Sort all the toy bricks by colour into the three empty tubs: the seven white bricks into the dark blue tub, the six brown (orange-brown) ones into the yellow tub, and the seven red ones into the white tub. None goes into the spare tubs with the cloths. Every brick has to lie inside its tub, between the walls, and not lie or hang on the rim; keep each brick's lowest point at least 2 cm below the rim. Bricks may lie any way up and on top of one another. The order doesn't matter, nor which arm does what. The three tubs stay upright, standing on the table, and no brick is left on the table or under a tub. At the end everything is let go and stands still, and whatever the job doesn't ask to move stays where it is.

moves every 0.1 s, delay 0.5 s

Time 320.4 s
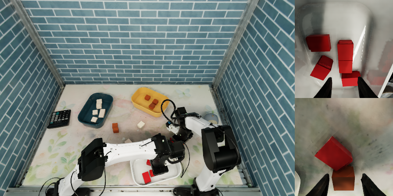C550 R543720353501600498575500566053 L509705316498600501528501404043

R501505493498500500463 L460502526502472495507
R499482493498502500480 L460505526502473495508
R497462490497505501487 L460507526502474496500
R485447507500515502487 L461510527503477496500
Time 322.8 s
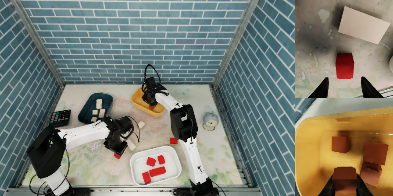C550 R496714425479587544583540462030 L458711339497600498587501451054

R494488508504501502490
R495490507504501502490
R496494504503501501490
R497497503
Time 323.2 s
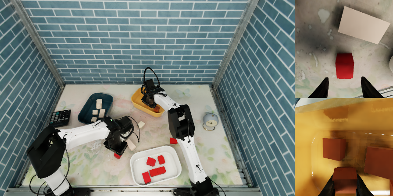C550 R495719426479588543583539461030 L458711339497600498587501451054

R498497502
R499498502
R500498502
R501499501
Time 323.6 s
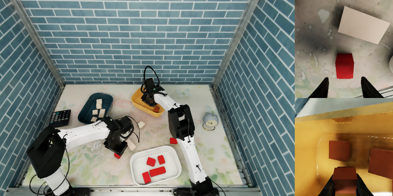C550 R494717428479587545583541461030 L458711339497600498587501451054

hold
hold
hold
hold
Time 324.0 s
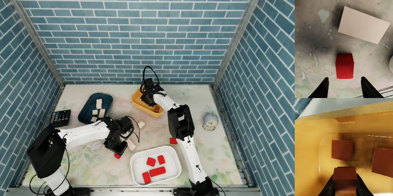C550 R493716428478586546582541461030 L458711339497600498587501451054

R501500499499500500515 L504514504502500498500
R501500499499500500515 L509529507504500496500
R505482490498499499511 L504532503502500498500
R509464481496498498500 L501528500500500500500
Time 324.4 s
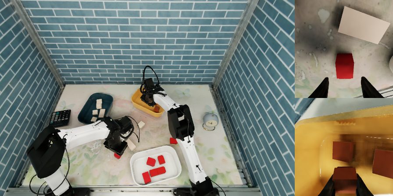C550 R493716428479586547582542461030 L458711339497600498587501451054

R518452462492494494500 L503513502
R526441449489491491500 L504505504
R533444439488488490500 L505501504
R537457434486486489500 L503501502
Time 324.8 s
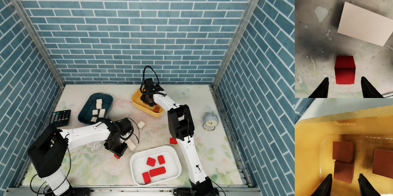C550 R493716428479586547582542461043 L457716338497600498587501450054

R541479426483484488500 L502501502
R545493424482483487500 L502501501
R546501422481483488514 L502501501500500500462
R544501424482482489514 L501501500500500500462
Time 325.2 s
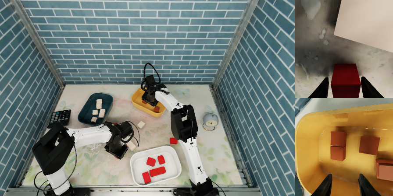C550 R497705420481590540586535462043 L457721338497600498587502450054

R542501427483482491516 L499481497499502501479
R541503429484482492509 L498461493498504501486
R539509434486483494505 L502442488496512503486
R537513440489484495500 L505429483495520504486
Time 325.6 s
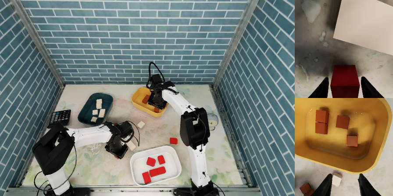C550 R509697400488596526593520470046 L458721338498600498587501450045

R533520446492487497500 L523430476497529503490
R529525451495490498500 L535437470497535503490
R518528465495494499500 L555452467501540499490
R509528476494497500500 L569466471503541496490
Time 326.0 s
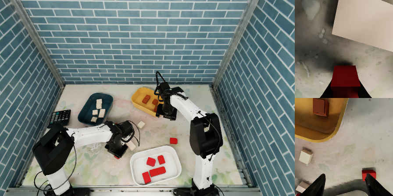C550 R522699379496599510598506482065 L458718337496600497586502449031

R502517491496498501500 L564508474503539496490
R501510494497498501500 L556541478503536497490
R501507493496499501500 L532562488502526499490
R502506491496499500500 L520568499502518499490
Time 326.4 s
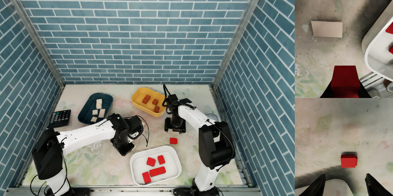C550 R533707361500600500600500491065 L471697332498600499568501426031

R502506490495499500500 L506549504501509500490
R503506489495499500500 L500530505500503500490
R502505490495499500500 L501511505
R502503492496499500500 L501502505
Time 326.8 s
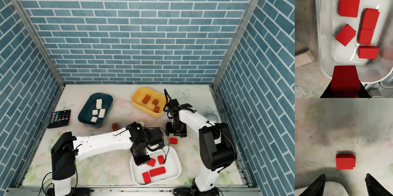C550 R534711359500600500600500493065 L491701322500600501534501406031

R501502495497499501500 L500500505
R500501496 L499500505
R500500497 L498500505
R499500498 L498499505
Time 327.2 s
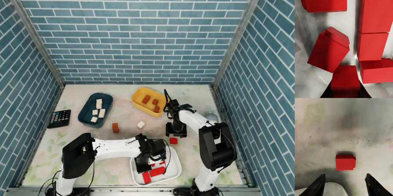C550 R534712359500600499600500493065 L491717320496600499524500403031

L498499504
L499499502
hold
hold
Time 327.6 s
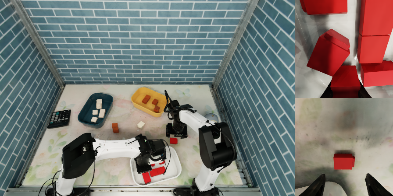C550 R534712358500600497600500494065 L492718320497600500524501403031

hold
R497509506503501500500 L500498500500500500514
R495519511505501501500 L501498500500500500514
R496526508504501501500 L497476500501498500511
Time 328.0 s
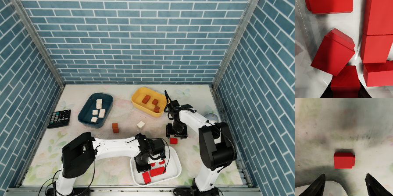C550 R534712358499600496600500494065 L491718321497600500524501403031

R498528507503501500500 L494453501501496501500
R499520504502501500500 L494437506503492499500
R499514503501501500500 L494427512505488497500
R499507504 L492436521505485497500
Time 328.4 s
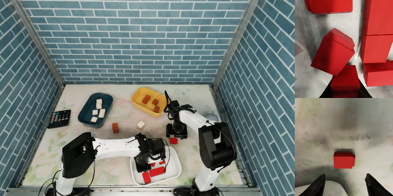C550 R534713357500600496600500494065 L491718321497600500524501403038

R499503505 L490449528504484498500
R498501504 L495467542505483496500
R498500504 L501477552506482493500
R499500503 L502490557506481491505
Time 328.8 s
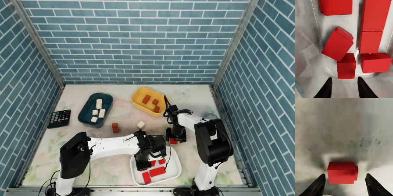C550 R535722356500600494600499494065 L492708322498600501526502404043

R499500503 L503501559506481491505
R500499502501501500462 L502512558505481491507
R500499501501501500462 L505514559505481490500
R500480498500499500479 L506512560506482488500
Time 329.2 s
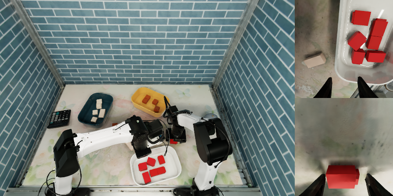C550 R535723356500600494600499494065 L491693333503600507541505409043

R500460494500497500487 L507510561506483487500
R499438488498491499487 L508510561506485488500
R497419485498485500487 L508511560505486488500
R491422470498479499490 L508514558505489490500
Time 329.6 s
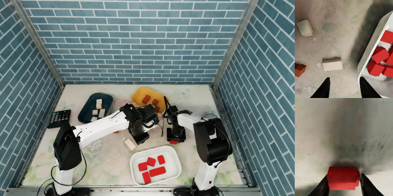C550 R534723357500600495600500494045 L488693350508599512558505419051

R489433452495476498490 L507517555505491491500
R481457436496474498490 L507525536502495495500
R475472435498474499490 L506532517499498499500
R466489438503474502490 L508523505
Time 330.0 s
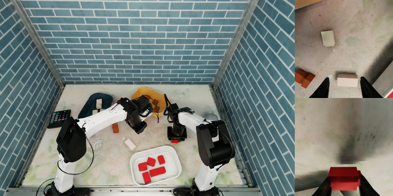C550 R534714356500600494600500496041 L485699368512598518572504430052

R462502441505475504490 L509513501
R462522447505477504490 L509505501
R461536455505479505490 L509503501
R470547472504484505490 L509503501
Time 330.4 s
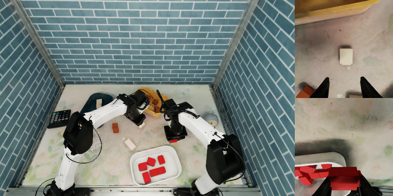C550 R528696344501600495598500519041 L483706382513597521578503438052

R476550486504489506490 L508503500
R489539497502495503490 L507503500
R498527500501499500490 L505503500
R497511502 L503503500
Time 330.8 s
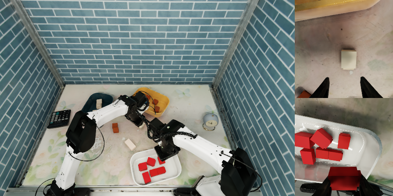C550 R517699322502600496587500549041 L483710383512597520579503438052

R496503502 L501502500
R497500502
R498499501
hold
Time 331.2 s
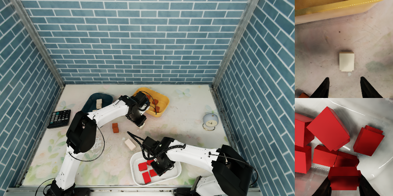C550 R515715314504600495581500559041 L485710383514597521578502438052

hold
hold
hold
hold
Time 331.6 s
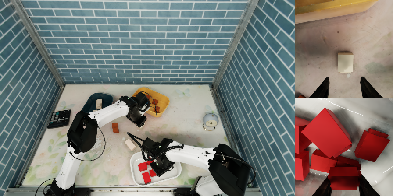C550 R514717315503600496581500559041 L485711383514597520578502438052

hold
R500499501500500500515 L505506505501500499500
R500499501500500500515 L511514509503500498500
R500499501500500500512 L510524509502500498500
L508530507500500500500
L503526504
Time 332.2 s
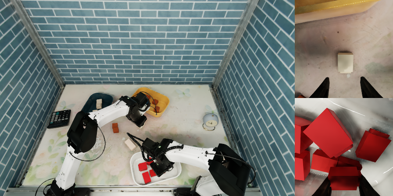C550 R514717314502600496581500559041 L485711383514597520578502438052

L499522501498500502500
R499499502 L499512500
R499499502 L499507500
R499499501 L499504501
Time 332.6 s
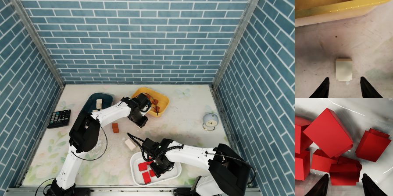C550 R514717314502600496581500559055 L487715384515596521578502438052

L499503501
L499503501
L499503501
R503481500501501498500 L499503501500500500464
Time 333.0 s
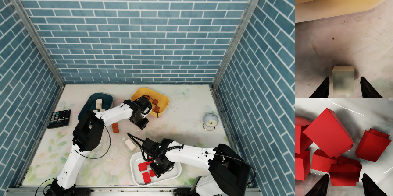C550 R514717314502600496581500559055 L488721385514597520578502438052

R508462500502502496500 L499501501500500500464
R496449510506505496500 L493479499500499500481
R486447517508508497500 L487458496500498500486
R465458529511511501500 L468448495498495501486
R451470539514513505500 L451439495498492501486
R445483544515515506500 L433437506500487500490
